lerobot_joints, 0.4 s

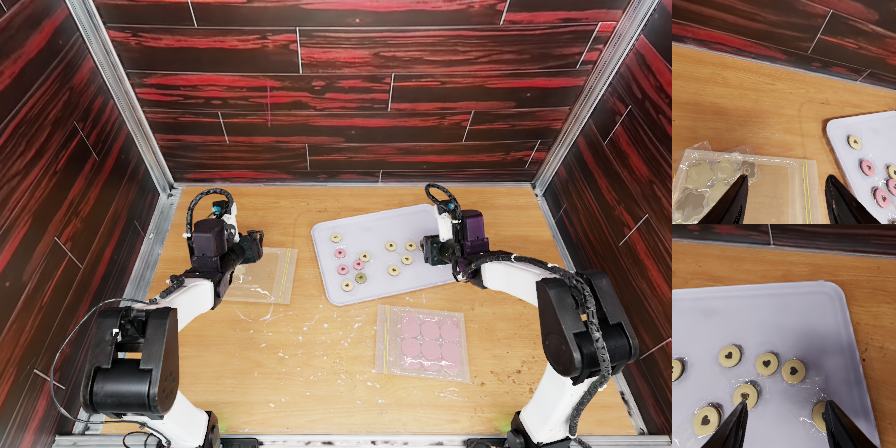R joints 11 103 57 5 -2 3, 461 -194 91, 72 20 -66, 20 -98 -7, 53. L joints -2 91 45 17 10 -14, 445 259 139, 85 -21 -48, -6 -95 30, 53. Camera -126 52 899, 63 0 -78, 0 -100 0
{"right_j1.pos": 11.5, "right_j2.pos": 102.6, "right_j3.pos": 57.1, "right_j4.pos": 5.2, "right_j5.pos": -1.9, "right_j6.pos": 3.4, "right_grip.pos": 58, "left_j1.pos": -1.9, "left_j2.pos": 90.5, "left_j3.pos": 45.0, "left_j4.pos": 16.9, "left_j5.pos": 10.3, "left_j6.pos": -14.1, "left_grip.pos": 59}

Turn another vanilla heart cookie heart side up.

{"right_j1.pos": 1.3, "right_j2.pos": 91.6, "right_j3.pos": 45.7, "right_j4.pos": 16.9, "right_j5.pos": -10.2, "right_j6.pos": 14.5, "right_grip.pos": 60, "left_j1.pos": -1.9, "left_j2.pos": 90.5, "left_j3.pos": 45.0, "left_j4.pos": 16.9, "left_j5.pos": 10.3, "left_j6.pos": -14.1, "left_grip.pos": 60}
